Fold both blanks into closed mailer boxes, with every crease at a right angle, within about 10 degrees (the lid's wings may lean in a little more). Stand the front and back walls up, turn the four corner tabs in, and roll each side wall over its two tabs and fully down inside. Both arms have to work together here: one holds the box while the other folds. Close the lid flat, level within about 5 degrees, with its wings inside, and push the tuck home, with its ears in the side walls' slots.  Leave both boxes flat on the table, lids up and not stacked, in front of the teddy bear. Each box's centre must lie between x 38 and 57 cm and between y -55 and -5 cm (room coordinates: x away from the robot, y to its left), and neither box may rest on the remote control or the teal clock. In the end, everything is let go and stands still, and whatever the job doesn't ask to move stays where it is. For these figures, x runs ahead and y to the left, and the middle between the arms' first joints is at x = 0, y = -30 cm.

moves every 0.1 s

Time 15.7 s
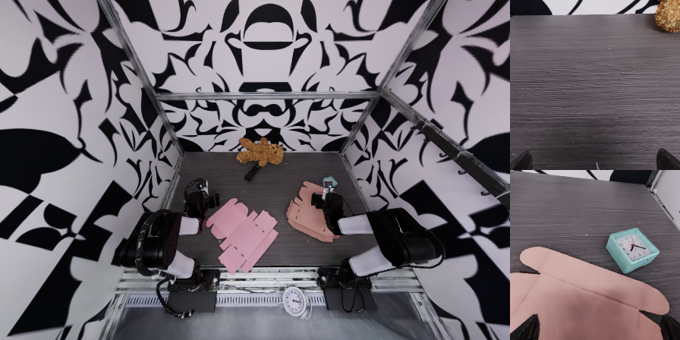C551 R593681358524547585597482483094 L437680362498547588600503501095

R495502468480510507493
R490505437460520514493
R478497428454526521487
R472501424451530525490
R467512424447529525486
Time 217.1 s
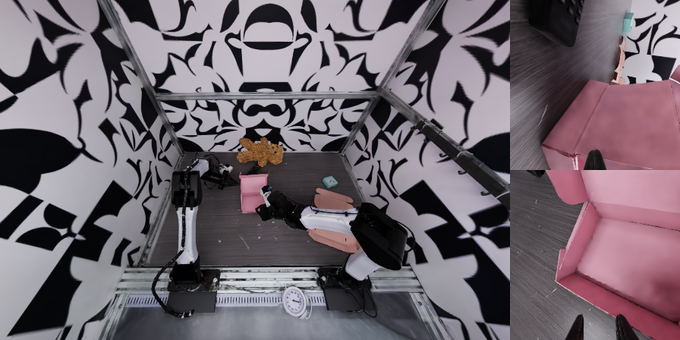C551 R503678335442571540579537549027 L477679373593535490535407504000

R496508485506448476506 L506497501502498499500
R499517484504448475500 L507494501502498499500
R502523483503448473507 L508492501503498499500
R504523482502448473505 L510490502503498498500
R505520483502449473507 L510492501502498498500
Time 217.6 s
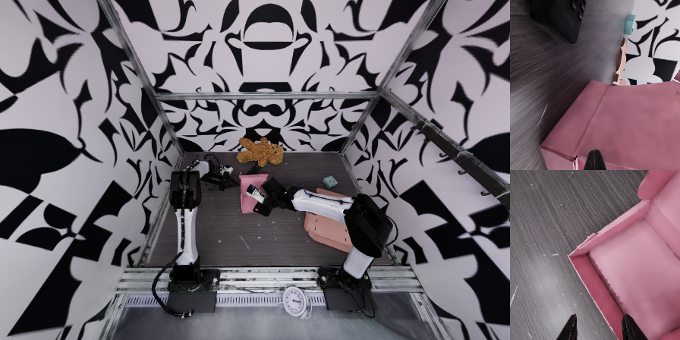C551 R500677336448584515543511590036 L478679371593536492536407505000

R506518483502449473500 L510492501502498498500
R500516488503452475506 L510493503502498498500
R495515492504455477500 L510492505502497498500
R493528495502471485500 L522494509502499498500
R493542494500486493500 L534495512
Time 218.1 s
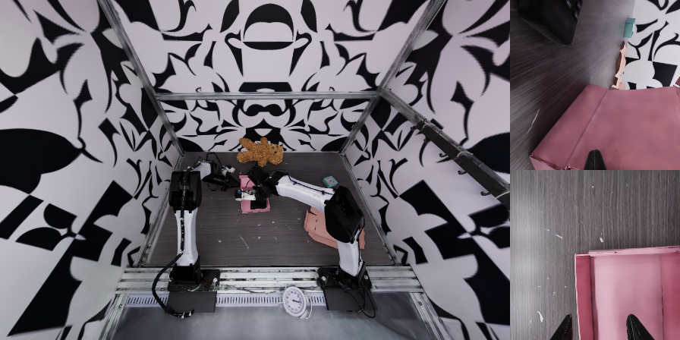C551 R495676340461592504498495600043 L481679371593536494537407506000

R502553489496495494500 L530495511502501497500
R505555488495498494500 L520494508502500497500
R505544491495499494479 L507493507502499497500
R505533493495499495479 L500494507502498498500
R503523495494499496475 L498494505502499498500
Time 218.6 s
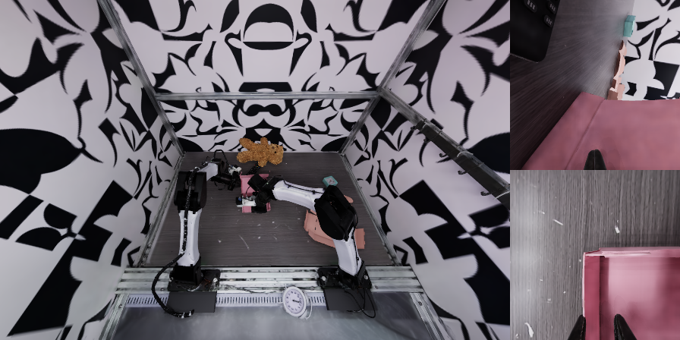C551 R496688338465594500494497600023 L490679372593536491537407506000

R503520496493500496486 L498494504502499498500
R501518498493500496484 L498494503
R500515500493500497491 L499495503
R501513498493500497500 L500496502
R503514494493500497500 L500497500
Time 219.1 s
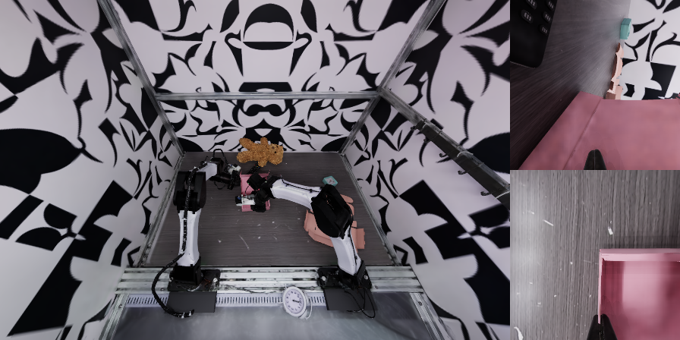C551 R496689340466594499493498600001 L489678373594535493535406505000

R503514492493500497500
R502514492493500498499
R502514492493500498499
R502514492494500498499
R502513492495500497499
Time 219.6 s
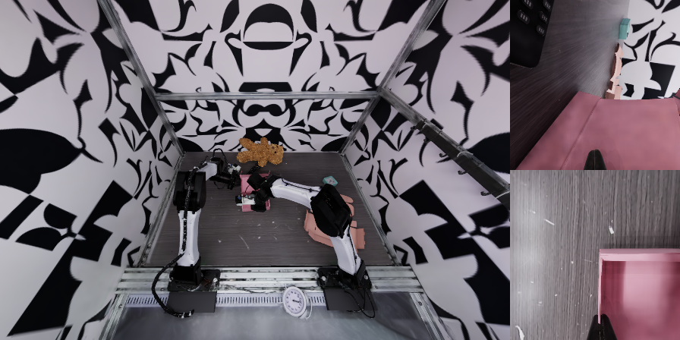C551 R496689340466594498493500600001 L489678373594534493535406504000

R502513492495500498499
R502513493496500498499
R503512493496501498499
R503513493496500498499
R502512493496500498499 L502499500
R502513493496500498499 L503498501
R502513493497500498499 L503495498
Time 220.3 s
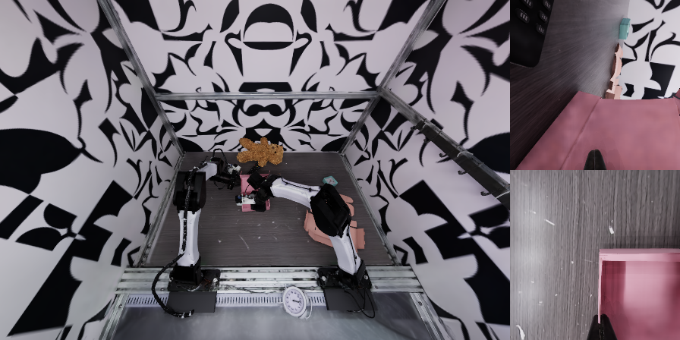C551 R496689340466594497493501600001 L489678373594534493535406505000

R503513493497500498499 L504493494
R503513493497500498499 L504492491
R503513494497501498499 L504493490
R503513493497501498499 L503495490
R503512493497500498499 L504497489
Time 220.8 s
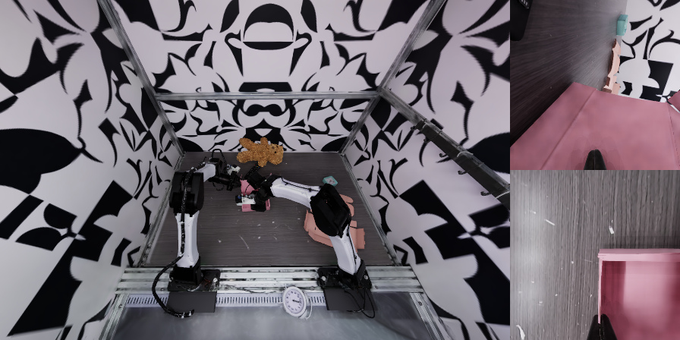C551 R496689340466594497493501600001 L489675369594534493535406505000

R503513494497500498499 L504499493
R503513494497501498499 L503500498
R503512493497500498499 L503501502
R503513493497500498499 L504502502
R503513494497500498499 L504502501
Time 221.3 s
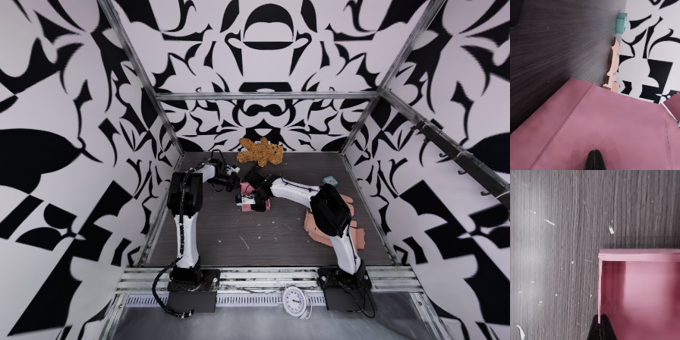C551 R496689340466594496493501600001 L489674368594534494535406505000

R503513494497501498499 L504502501
R503513493497500498499 L503502501
R503513493497500498499 L503502500
R503513493497500498499 L502502500
R503513493497500498499 L501502500
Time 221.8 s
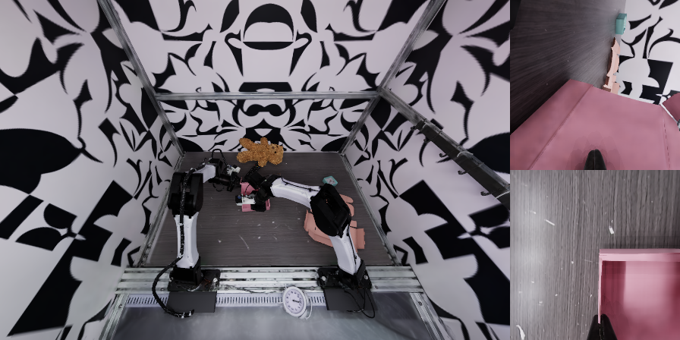C551 R496689340466594496493501600001 L490674368594534494535406504000

R503513493497500498499
R503513493497501498499
R503513494497501498499
R503513494497501498499
R503513494497501498499
R503513493497500498499
R503513494497500498499
R501507497497501498499
R500501500497501497499
R499502500497500498521
R501502500499500498521
R502501498500500498516
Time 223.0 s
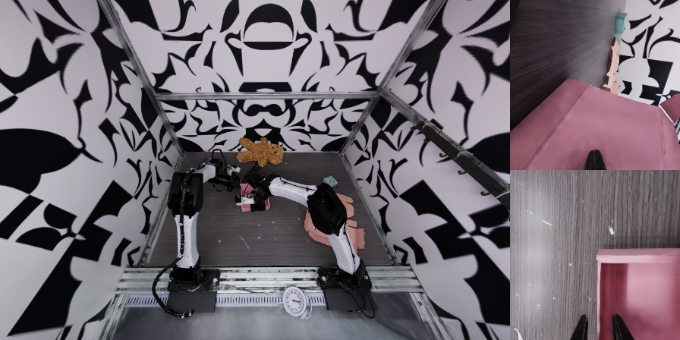C551 R495691341467594494493504600020 L490674368594534494535406505000

R501496498
R500495499
R500495500
R504483499502501499500
R507470498504501498500
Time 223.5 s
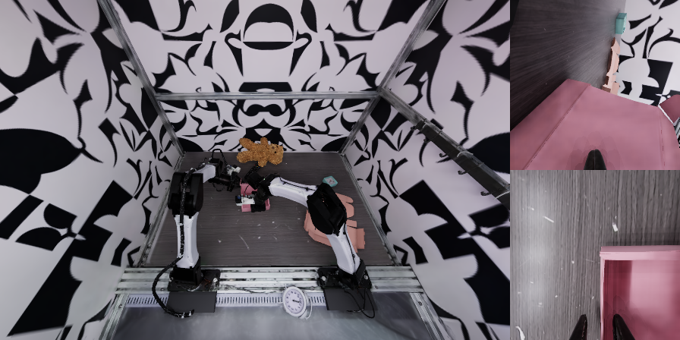C551 R497691340469595492493506600021 L490674368594534494535406505000

R501459502504505501500
R491448508506509506500
R482448509501531516496
R480455506496552524500
R484464499490564529492
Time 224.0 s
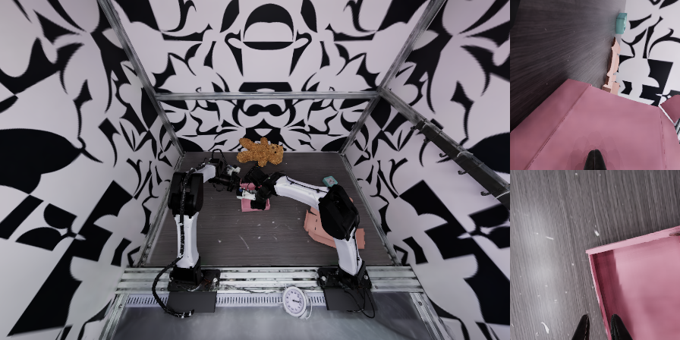C551 R497681339461592501523508597017 L490674368594534494535406505000

R483468498488568532494
R479469504490567538493
R479469509493567542500
R483472511494568544500
R486471513495569545500
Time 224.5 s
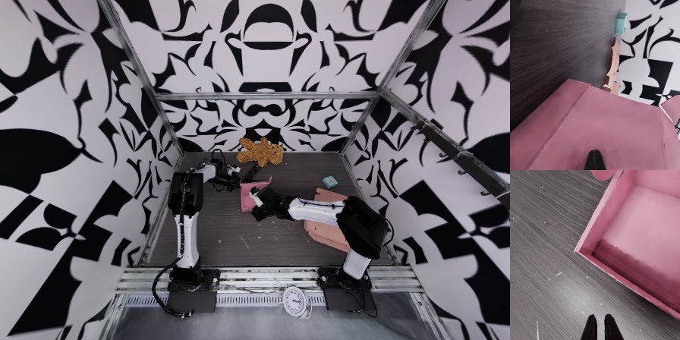C551 R497684332446580526578537550008 L490674368594534494535406505000

R486467515497570548492
R488462516499570550492
R489464520503569555500
R492469523506569559500
R492486519506564555500
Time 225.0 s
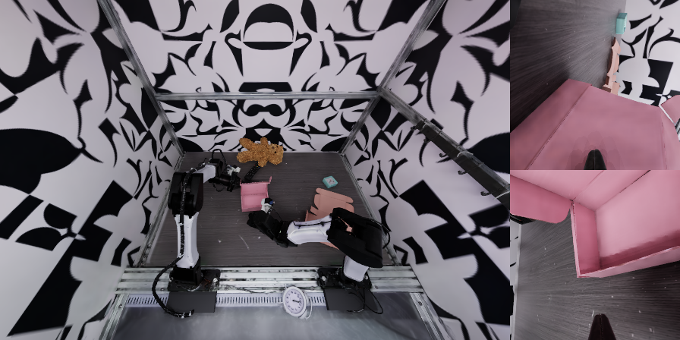C551 R493683330448559562572570493000 L490674368594534494535406505000

R494502513505558549500
R494501516505537533500
R490493524506519521500
R494481531506510514500
R498480533506508510500
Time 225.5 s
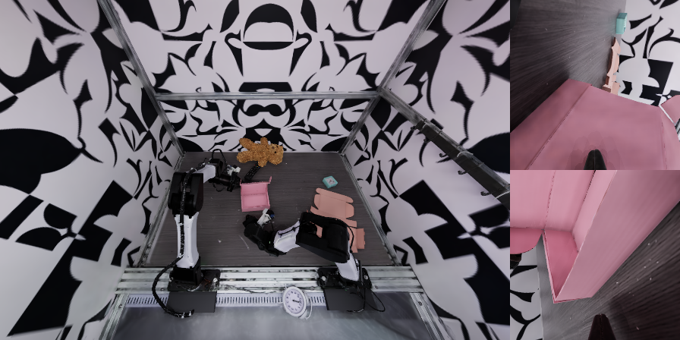C551 R490692333462546580542586471000 L490674368594534494535406505000

R499483523505506508500
R498487512505504506500
R497488506504502505500
R497488505504502505500
R497488506504502505500
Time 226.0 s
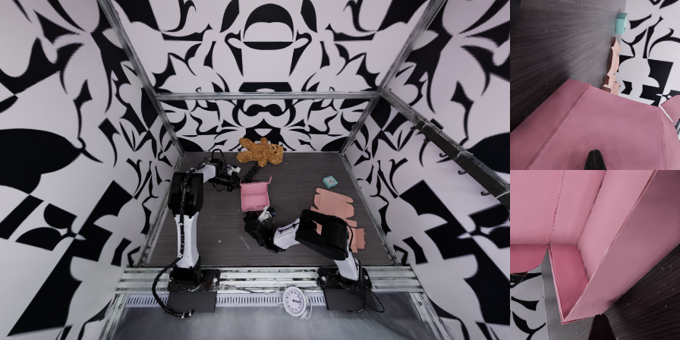C551 R490691336463545582540587470000 L490674368594534494535406505000

R497488505504502505500
R497489505504502504500
R499491504503502503500
R500494503503502501500
R501497502
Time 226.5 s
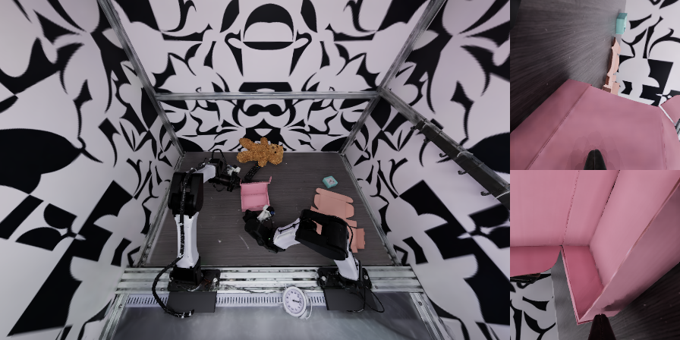C551 R489688337462541583536589472000 L490674368594534494535406505000

R501499501
hold
hold
hold
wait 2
L500499494499501500500
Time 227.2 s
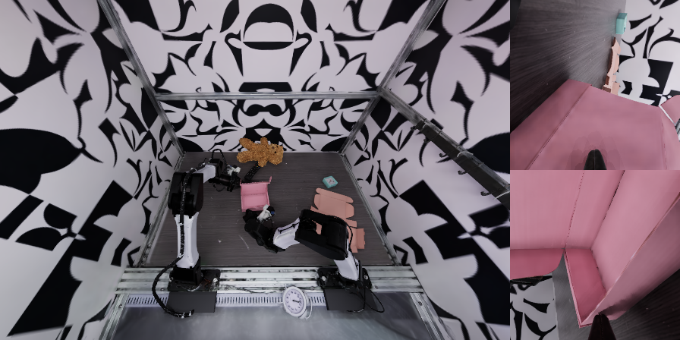C551 R489688338464540584536590473000 L490674368594534494535406505000

L500498488
L499500480496503504500
L499502472493505507500
L501498473494508511500
L504494477495509513500
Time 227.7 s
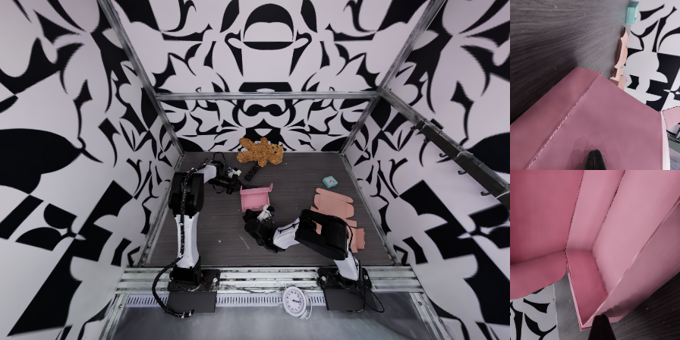C551 R489688338464540584536590473000 L489676364592538489539408506000

L503491485497507510500
L501493489498504506500
L497498489497502504500
L497498492497501502500
L497497493497500502500
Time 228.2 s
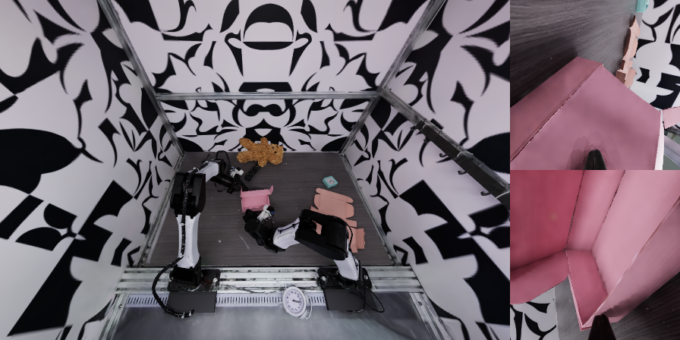C551 R489688338464540584536590473000 L491675361588545483546411503000

L497496494
L498496496
L499496497
L499496498
L500495499
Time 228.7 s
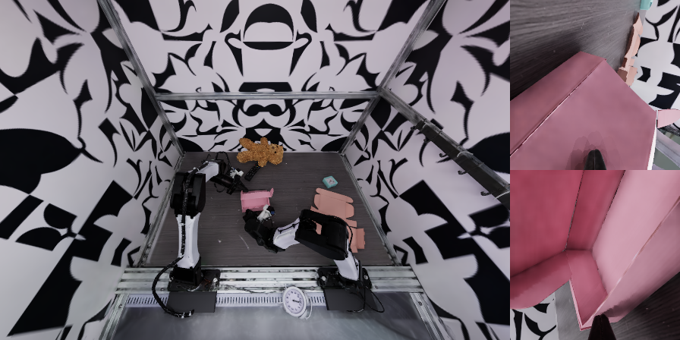C551 R489688338464540584536589473000 L491675360587546482548412506000

L500496499
L500496499
L500496500
hold
hold
